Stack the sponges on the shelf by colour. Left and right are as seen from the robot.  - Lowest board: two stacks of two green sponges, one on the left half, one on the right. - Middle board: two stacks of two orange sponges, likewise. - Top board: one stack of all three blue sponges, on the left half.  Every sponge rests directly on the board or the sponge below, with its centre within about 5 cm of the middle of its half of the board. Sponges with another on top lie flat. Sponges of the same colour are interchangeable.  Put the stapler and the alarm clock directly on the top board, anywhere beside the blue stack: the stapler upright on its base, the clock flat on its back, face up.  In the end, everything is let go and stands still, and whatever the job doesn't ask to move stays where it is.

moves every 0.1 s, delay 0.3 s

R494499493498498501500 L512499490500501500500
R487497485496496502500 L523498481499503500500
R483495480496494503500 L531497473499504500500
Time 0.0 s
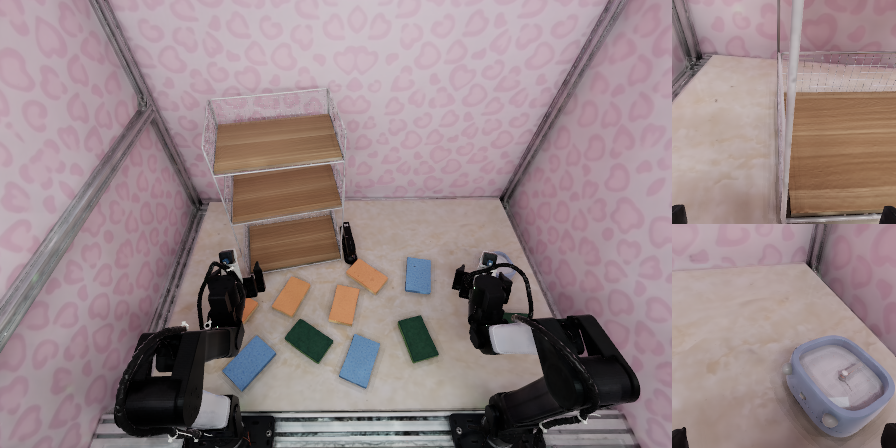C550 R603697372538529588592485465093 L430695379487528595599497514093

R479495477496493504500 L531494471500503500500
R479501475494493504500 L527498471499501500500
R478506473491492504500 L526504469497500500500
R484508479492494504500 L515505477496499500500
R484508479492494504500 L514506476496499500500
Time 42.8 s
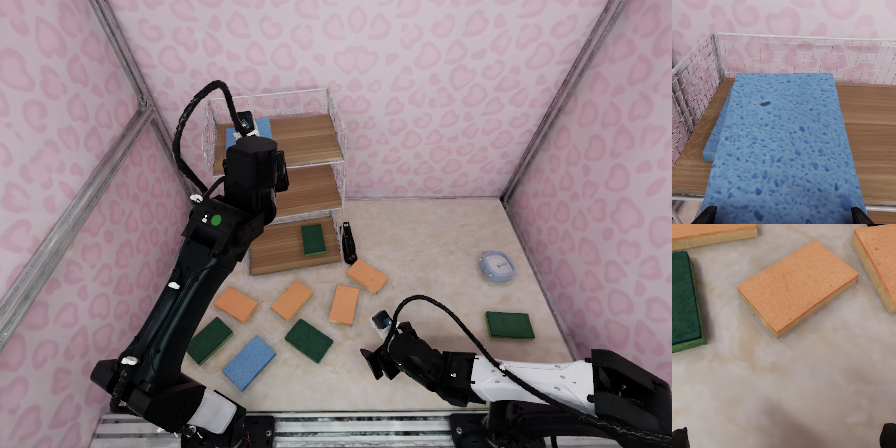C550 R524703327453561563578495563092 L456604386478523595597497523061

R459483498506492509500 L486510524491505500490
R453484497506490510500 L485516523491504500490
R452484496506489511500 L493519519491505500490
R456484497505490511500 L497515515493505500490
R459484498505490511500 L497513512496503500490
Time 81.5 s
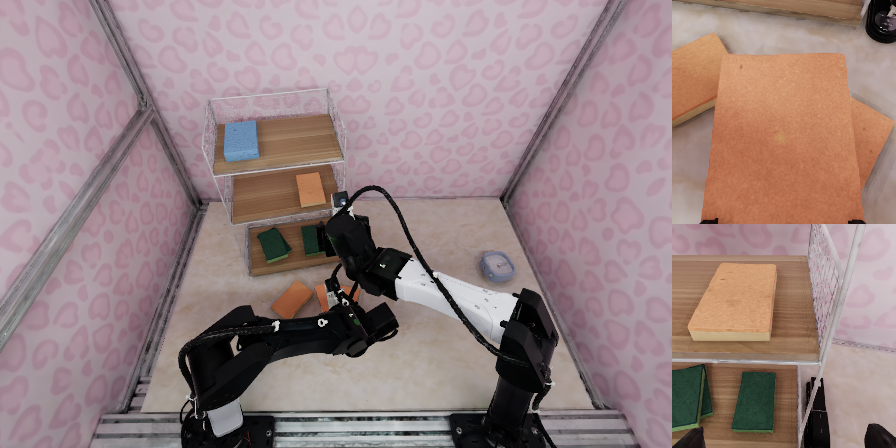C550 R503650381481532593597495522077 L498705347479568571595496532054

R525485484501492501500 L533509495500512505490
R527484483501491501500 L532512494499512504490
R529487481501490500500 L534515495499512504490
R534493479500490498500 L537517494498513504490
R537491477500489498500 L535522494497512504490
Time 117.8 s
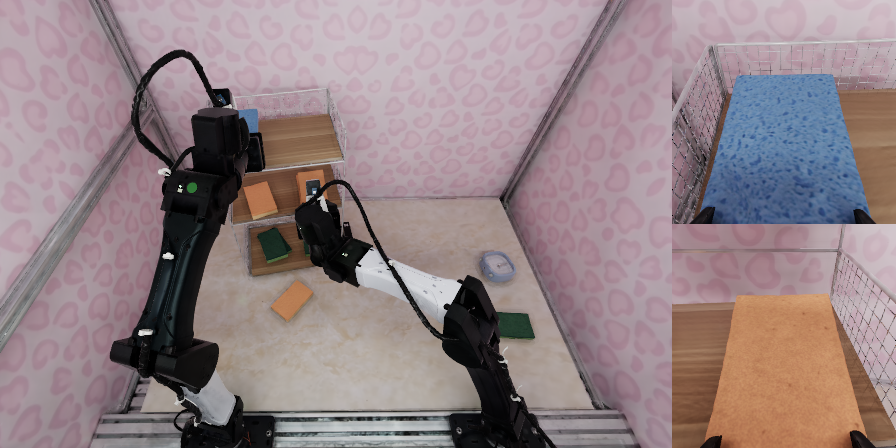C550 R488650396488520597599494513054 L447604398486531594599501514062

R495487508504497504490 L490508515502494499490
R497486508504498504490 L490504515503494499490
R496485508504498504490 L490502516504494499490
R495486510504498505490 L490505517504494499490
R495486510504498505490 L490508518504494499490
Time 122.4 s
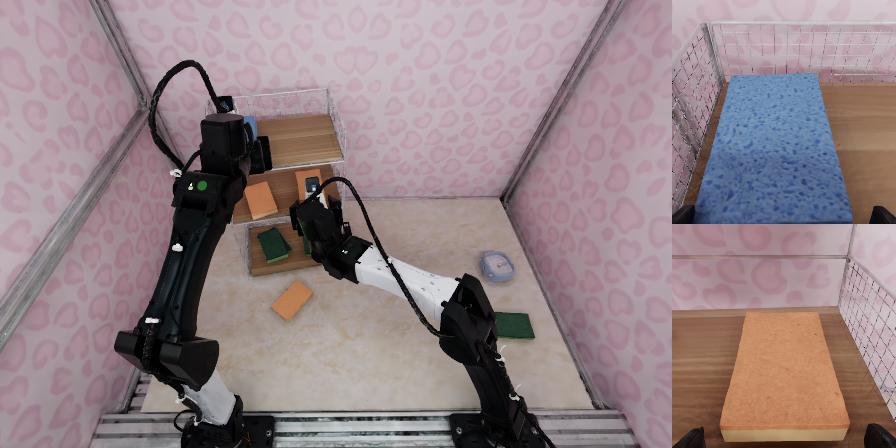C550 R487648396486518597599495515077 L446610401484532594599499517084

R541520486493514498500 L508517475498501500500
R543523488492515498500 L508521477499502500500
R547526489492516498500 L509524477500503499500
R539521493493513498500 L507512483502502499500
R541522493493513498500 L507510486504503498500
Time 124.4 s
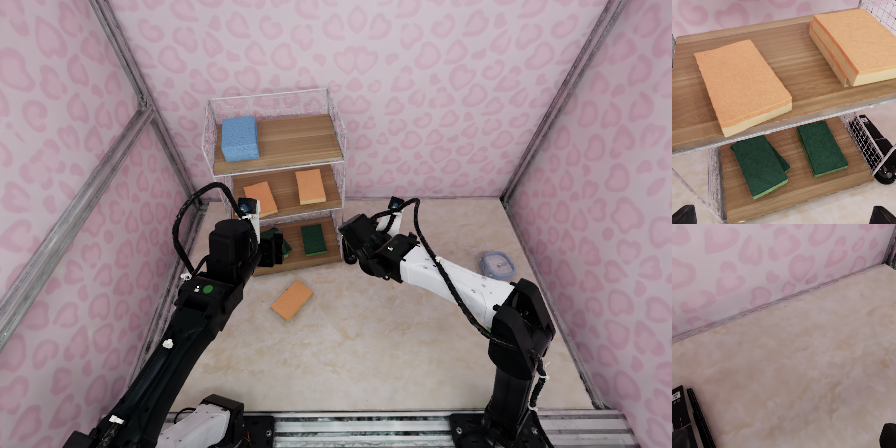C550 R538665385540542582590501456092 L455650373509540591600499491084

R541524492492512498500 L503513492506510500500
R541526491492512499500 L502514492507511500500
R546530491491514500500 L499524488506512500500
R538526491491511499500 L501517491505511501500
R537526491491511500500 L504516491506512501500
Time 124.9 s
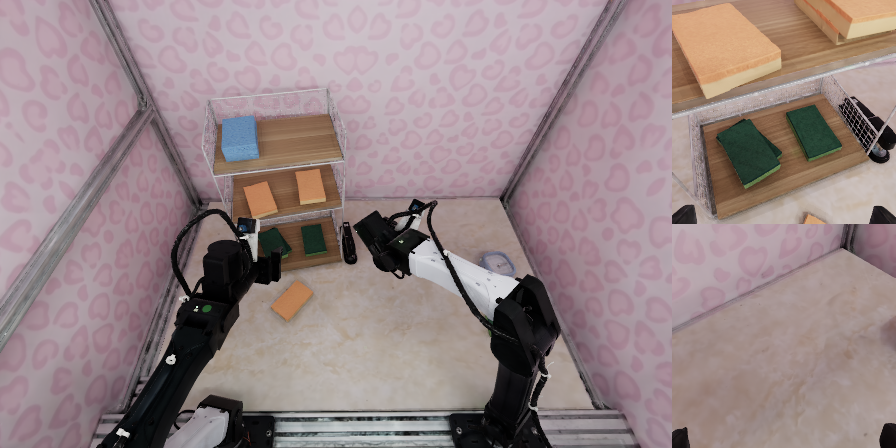C550 R551670385551546573581501442092 L454661369518539590598498481084

R538529490490511500500 L504515491507513501500
R543533489489513501500 L501525487507513501500
R536529489490511500500 L503517490506511501500
R536530489490511500500 L505516490506512501500
R536533489489511501500 L505515490507513501500
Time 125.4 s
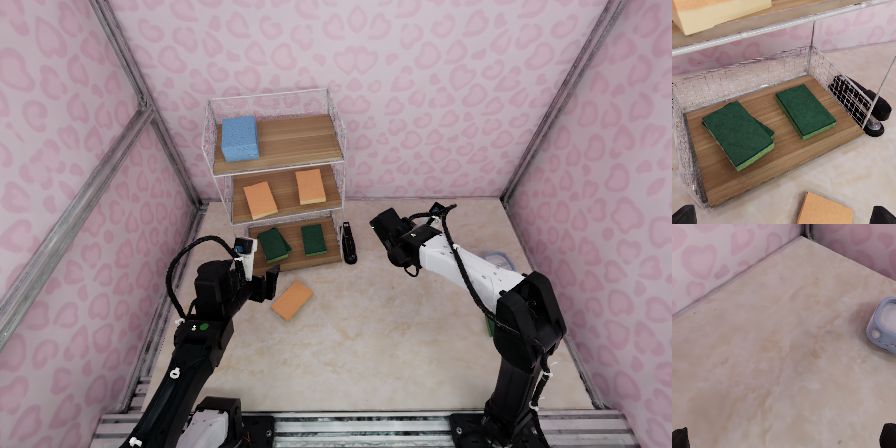C550 R565675385560550562571503430092 L452673365527538588596497472084

R542538489488513501500 L502525486506513501500
R534535489488510500500 L504518489505511501500
R534538488487511500500 L506518489505513501500
R534542488486511501500 L507518490506513502500
R539547488485513502500 L505529487504514502500
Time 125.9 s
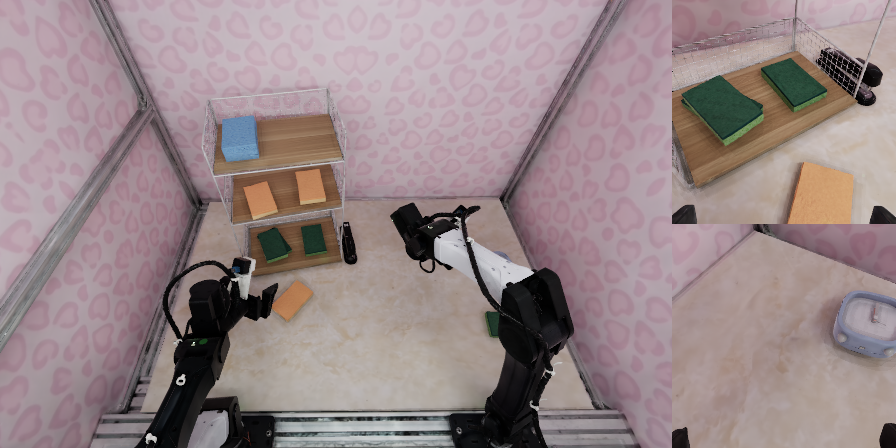C550 R579679385566555551558506419092 L451685360536538585593496462084

R532542487486510501500 L506523488503512502500
R532541487487510501500 L507521490504512502500
R530541487487510502500 L509520491505512502500
R532544487487511503500 L509527490504512502500
R530543487487510502500 L508523490503510502500
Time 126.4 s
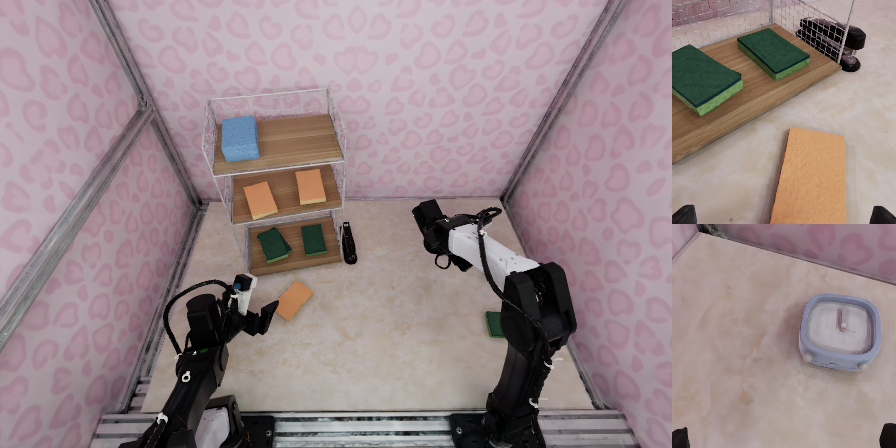C550 R592685385570560538544506410092 L451696356545538580588495453084

R524539487488509502500 L508514495505509502500
R517535488489507502500 L508507499507508502500
R514534489490506502500 L507508500505507501500
R512532490490505502500 L507507498504506501500
R512528491491505502500 L507504498505505501500
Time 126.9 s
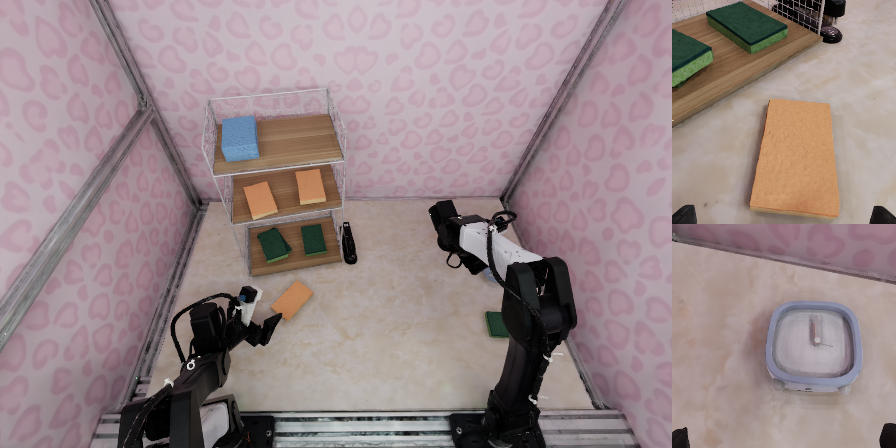C550 R603693384571565527532504405092 L453706353552540575583495445084

R510526491491504501500 L507504497504505501500
R508525492492503501500 L507505497503505501500
R508524492492503501500 L507505497502505501500
R508524493492503501500 L508506496502505500500
R507523492491503501500 L508505496502505500500
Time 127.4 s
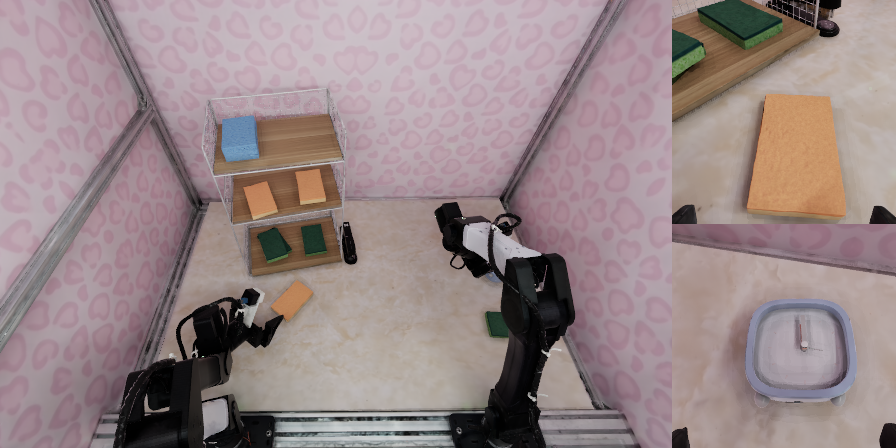C550 R607697383571567521526503403092 L453709354554539575582497443084

R505522492492502501500 L507503495502504500500
R502519491492501500500 L506500495502504500500
R501518491492501500500 L506500495502503500500
R501518490492500500500 L506501495501503500500
R501518490491500500500 L506501494500503500500
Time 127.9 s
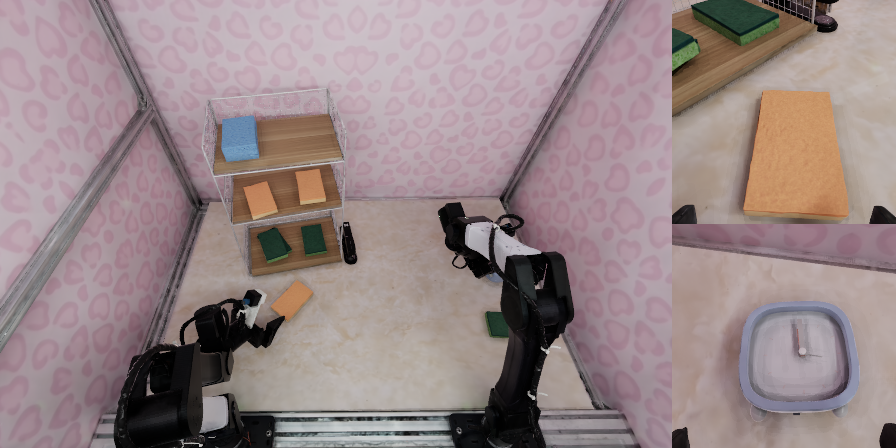C550 R609699383571568519523503403092 L454711354555538574581498441084

R501517491492500500500 L504501495
R502513492493500500500 L503501497
R502507493496500500500 L502502497
R502502495 L501502498
R501500496 L501502498
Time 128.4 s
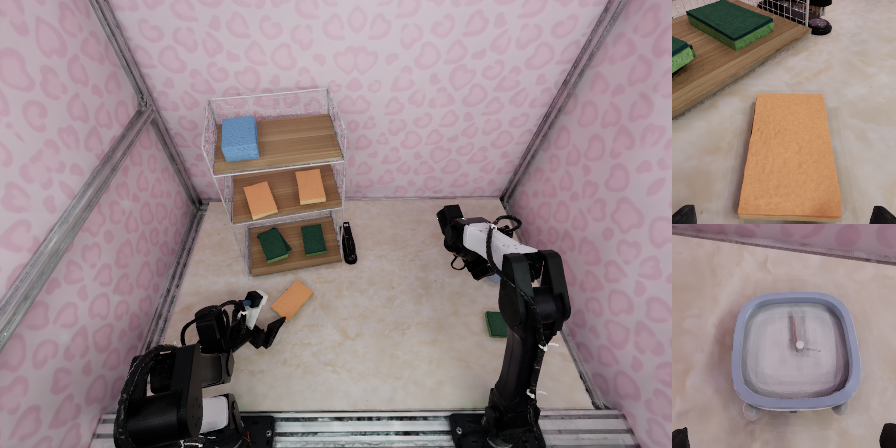C550 R609702383570569517523500403092 L455710354556537574580499440084

R500500497
R500500497
hold
hold
R500498500
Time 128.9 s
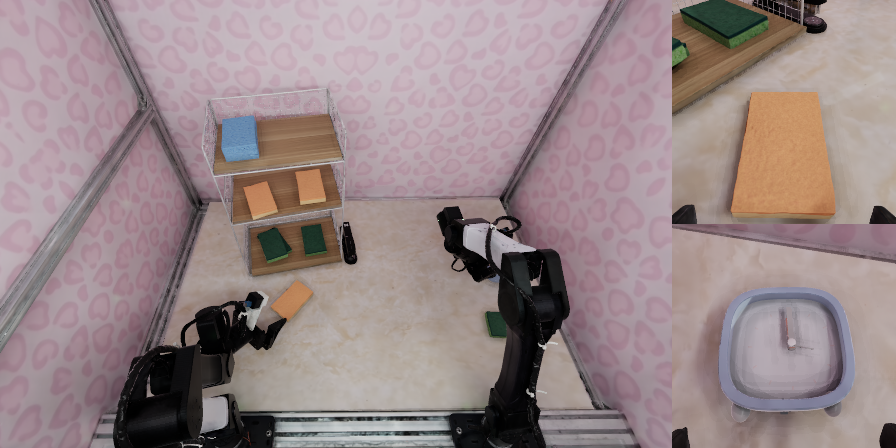C550 R609704382570570515522498403092 L456711353557538573579498439084

R500497501
R500497501
R500497501
R500497501
R501508501 L504505507
R503519502 L509510514501501500500
R505525503 L508515517
R506525506 L502511520504497500500
R507522508 L498502523508496501500
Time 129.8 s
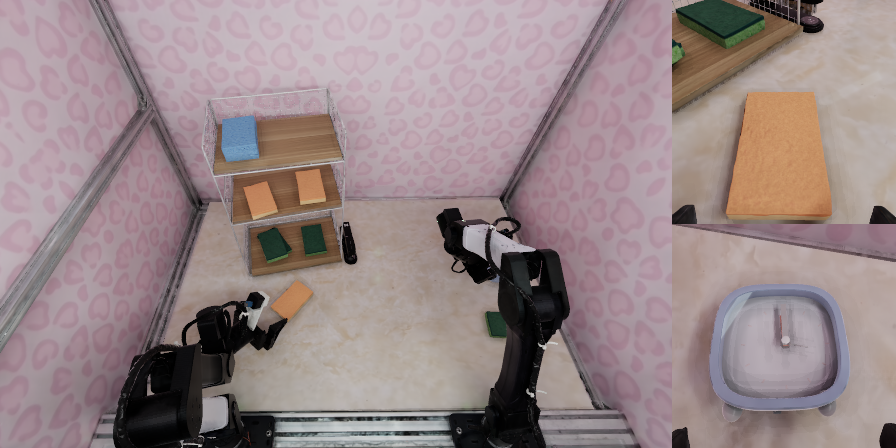C550 R609705381570570514522496403092 L457712352559539571578497437084

R508522507 L496498523509496501500
R510518507 L496497521508496501500
R511514507 L496497518507496501500
R512512507 L496498515506496501500
R512512506 L496499514505497501500
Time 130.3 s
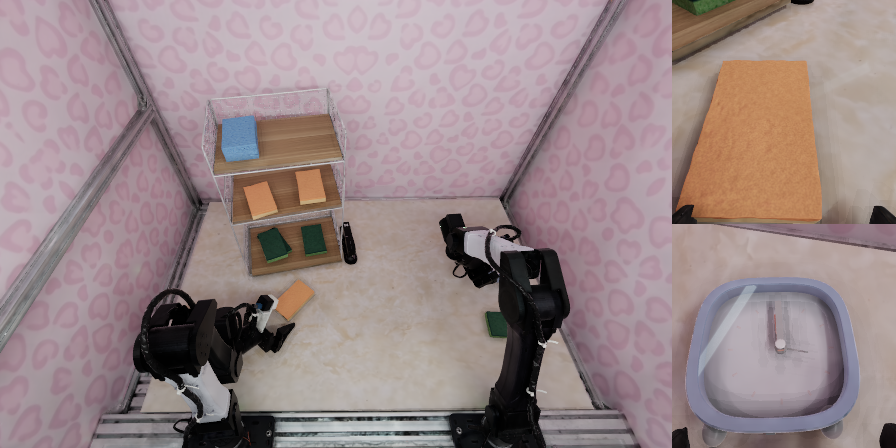C550 R612710381570569514522498402092 L461721354560541569577495436084

R511513506 L496500513504497501500
R512514505 L496501512504497501500
R512514505 L496502511503497501500
R512515505 L496503510502497501500
R508514504 L496503509501497500500
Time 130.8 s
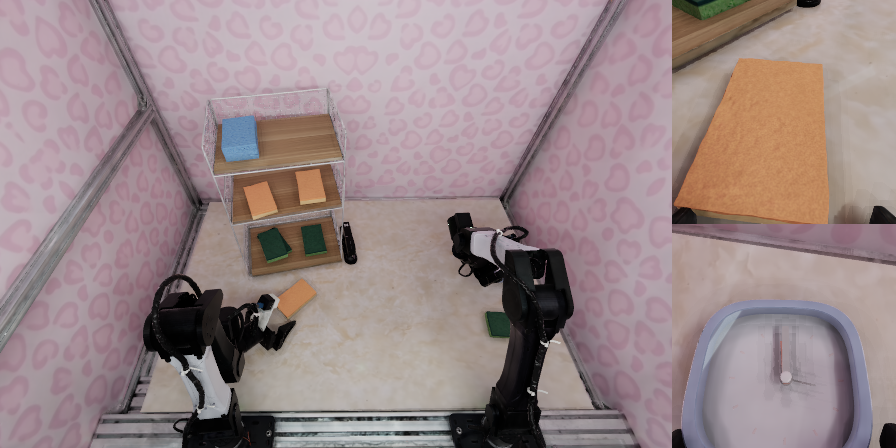C550 R617710382570569515522499402092 L461722356560539570577497436084

R504513504 L496502507501497500500
R501513503 L496502506500497500500
R500513503 L496502506500497500500
R500512503 L496502506500497500500
R500512503 L496502505500497500500
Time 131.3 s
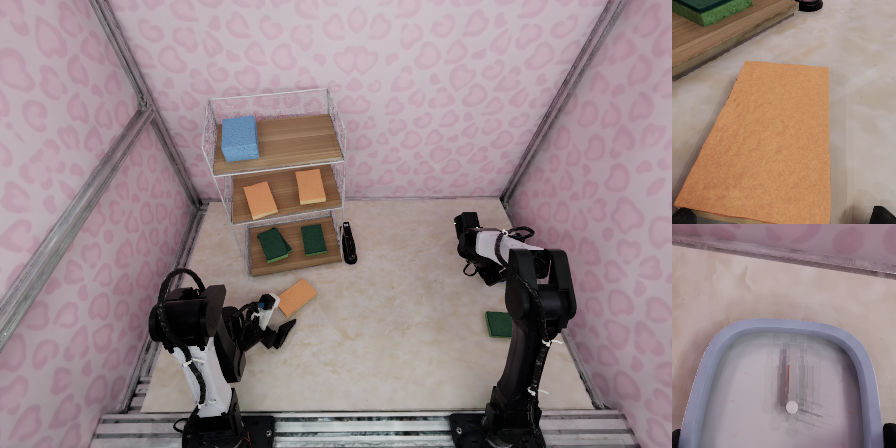C550 R620711383571569515522498402092 L461722357560537571577499436084

R500510502499499500484 L497502503499497500460
R500505502500500500484 L498502501499498500460
R500501501500500500488 L499501500499499500460
R500500500500500500488 L500501499499500500460
R500498500500500500488 L501498498499501500463
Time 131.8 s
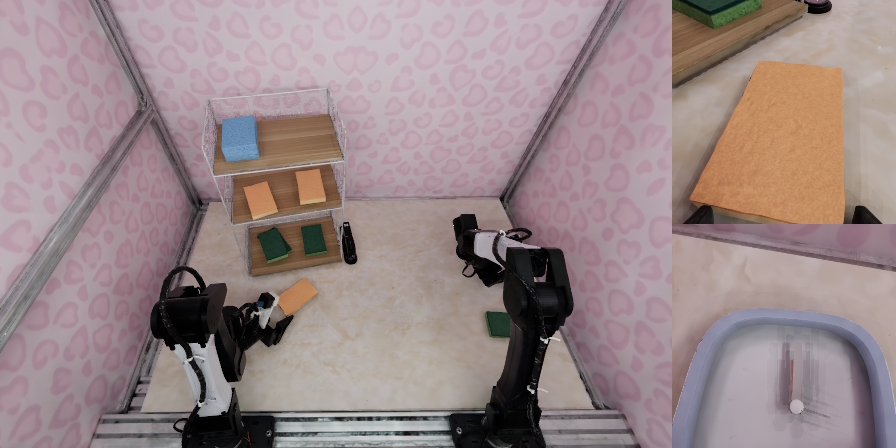C550 R620714383570570514523497403090 L460722359558537573578499438057

R500495500 L501496498499501500484
R500491500 L501491498
R500486500 L501486498
R500476500 L501477499
R500466500 L501473498
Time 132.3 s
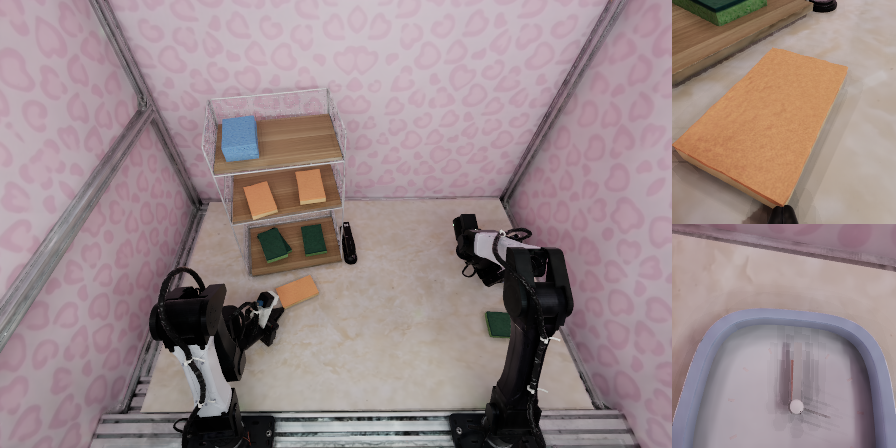C550 R620714384570570514523497403090 L460722359557538573579499439000

R500467502 L501481497
R501469503 L501493497
R502472503504500499490 L501504497496501500500
R502472503504500498490 L500503499
R502472504505501498490 L500498501
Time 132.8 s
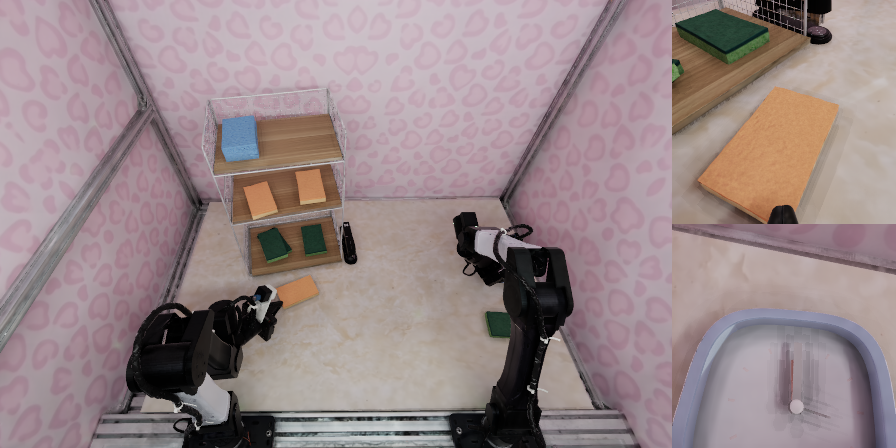C550 R620712383569571512523494403090 L460713359557535574579501439000

R502472505505501498490 L500496502
R502473505506501498490 L500496503
R502479504505501498490 L500495502
R502489501503501498490 L501496502
R502498500 L501497500
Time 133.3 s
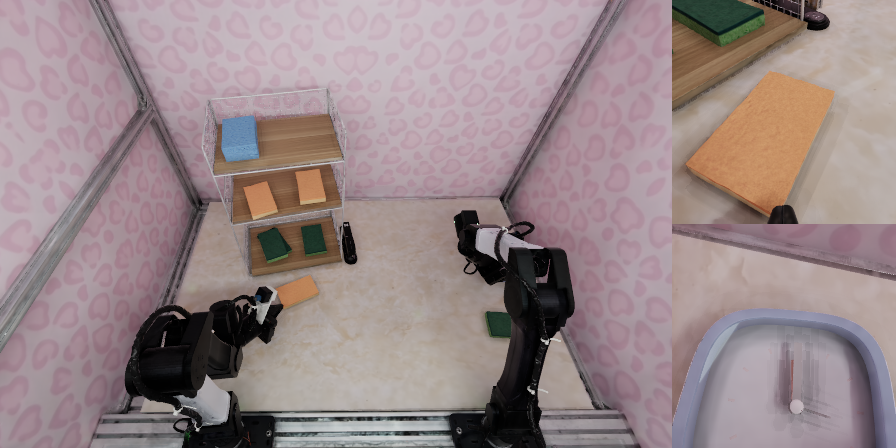C550 R620710383569571512523494403090 L460715358557539572579497439000

R501503499 L501497500
R501503499 L501497500
R501503500 L501497500
R500504500 L501497500
R499504500 L501498500
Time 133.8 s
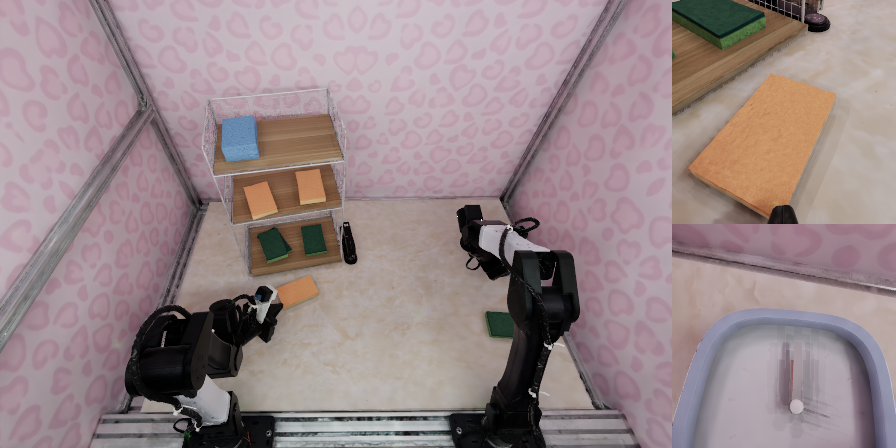C550 R620705384570570515523497403090 L460714358557538572579498438000

R499504500
R500504500
R500504500
R500504500
R485499500499495500490 L498498502500501500540
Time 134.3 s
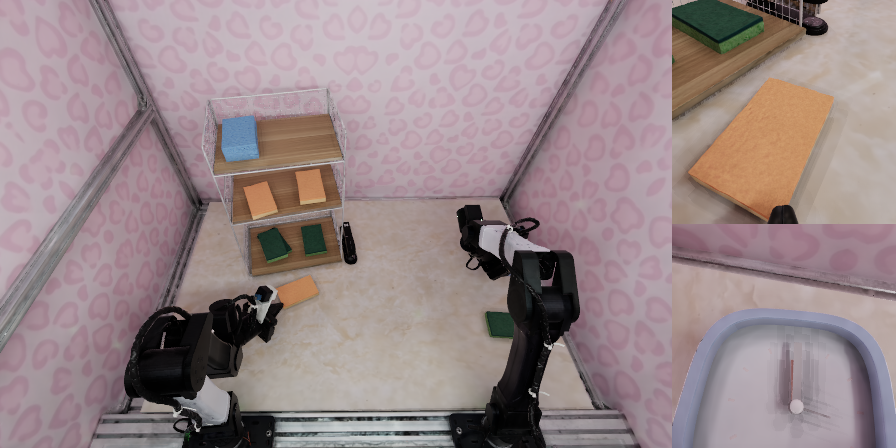C550 R621704384571569514522498403090 L460714358558538572578499438000

R471494501499491500490 L496496503500503500540
R460489501499487500490 L494494505500505500540
R467490499499489500490 L495498502499504500540
R468487496499489500490 L498501499497505499540
R467484494499489501490 L499504496496506499524
R461481493499487501490 L497501498496506499508
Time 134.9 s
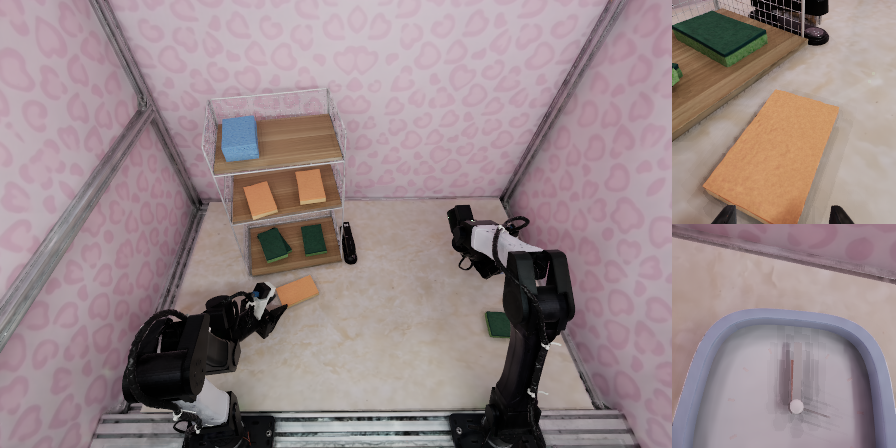C550 R613704385570569520529497404090 L459711361560535572577501436054

R466483494499488501490 L497500498497505499500
R463486494499487500490 L499501497497505499500
R463489493499487500490 L499502496497506499500
R459489493499486500490 L497502497497506499500
R466489493499488500490 L498501498497505499500
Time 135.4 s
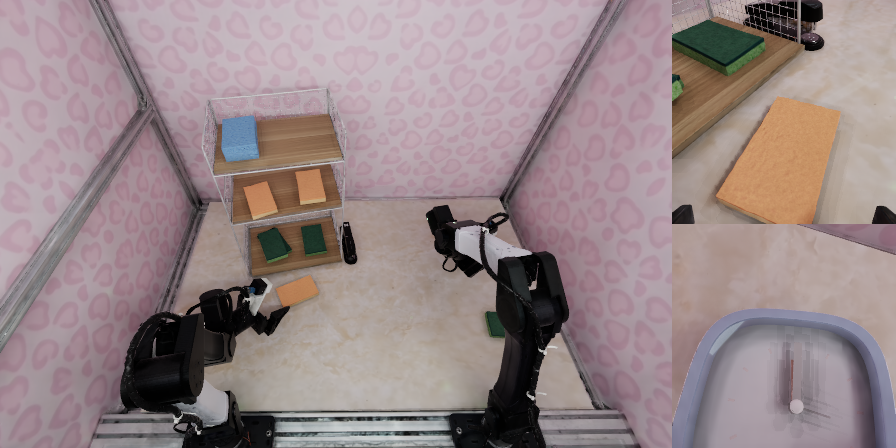C550 R599701386566569529542498409090 L458709362564535568573501431086

R465488494500488500490 L498502497496506499500
R465488495500488500490 L499503496496506499500
R459488496500486500490 L497503497496507499500
R466488496500488500490 L498504496496506499500
R464489498501488500490 L498505496495506498500
